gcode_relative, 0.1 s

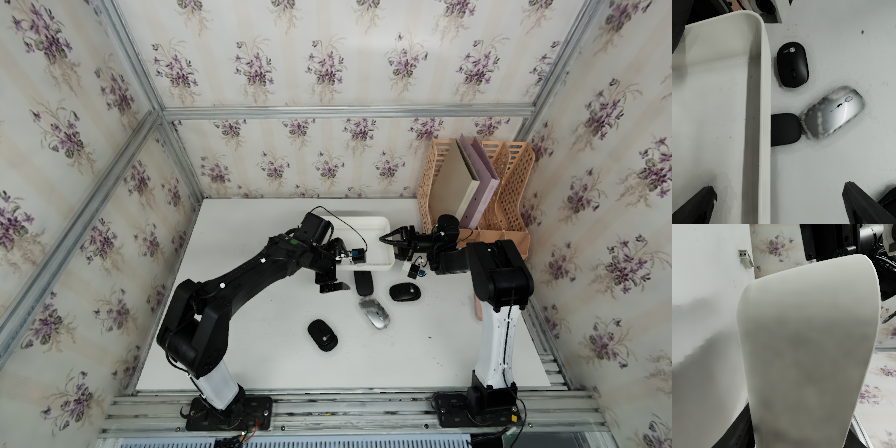R 412 -99 156, 0 100 0, 1 0 100, 41. L 318 14 160, 18 -63 -75, -97 1 -24, 89. Camera -127 49 895, 64 -1 -77, -1 -100 0

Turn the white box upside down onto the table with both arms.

T1 G91 G1 X0.0 Y0.0 Z0.0 A0.0 B0.0 C0.0 S27.7
T2 G91 G1 X-3.9 Y9.3 Z12.2 A-1.0 B-0.8 C-0.3 S89.4
